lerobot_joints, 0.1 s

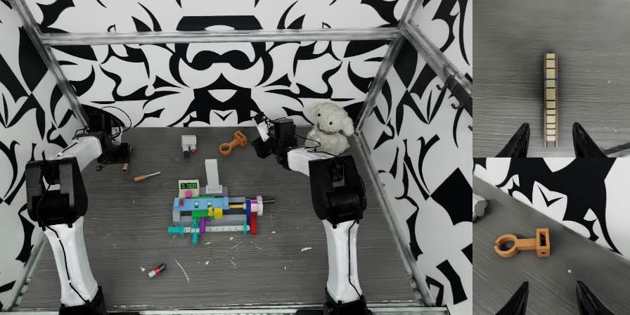R joints 12 128 88 7 -15 -15, 589 -139 101, 75 41 -52, 54 -84 11, 49. L joints 8 128 99 -29 2 3, 545 368 60, 50 3 -86, 5 -100 -1, 41. Camera -130 -47 861, 64 -1 -77, -1 -100 0
{"right_j1.pos": 11.9, "right_j2.pos": 127.7, "right_j3.pos": 87.7, "right_j4.pos": 7.5, "right_j5.pos": -14.7, "right_j6.pos": -15.4, "right_grip.pos": 54, "left_j1.pos": 8.3, "left_j2.pos": 127.7, "left_j3.pos": 98.5, "left_j4.pos": -28.8, "left_j5.pos": 2.0, "left_j6.pos": 3.1, "left_grip.pos": 46}

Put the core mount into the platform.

{"right_j1.pos": 12.6, "right_j2.pos": 134.1, "right_j3.pos": 91.6, "right_j4.pos": 9.2, "right_j5.pos": -17.0, "right_j6.pos": -16.1, "right_grip.pos": 53, "left_j1.pos": 8.3, "left_j2.pos": 127.7, "left_j3.pos": 98.5, "left_j4.pos": -28.8, "left_j5.pos": 2.0, "left_j6.pos": 3.1, "left_grip.pos": 47}
